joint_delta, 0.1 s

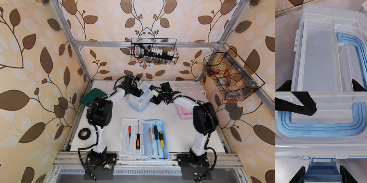R joints 23 110 79 -20 -19 -22, 433 -60 107, 41 53 -74, 78 -62 -1, 47. L joints -20 119 92 -20 21 4, 498 60 122, 48 -55 -68, -60 -77 20, 79. Camera -130 60 882, 64 1 -77, 1 -100 0

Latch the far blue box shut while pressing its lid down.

R497502506483502495517 L501517490478501515485
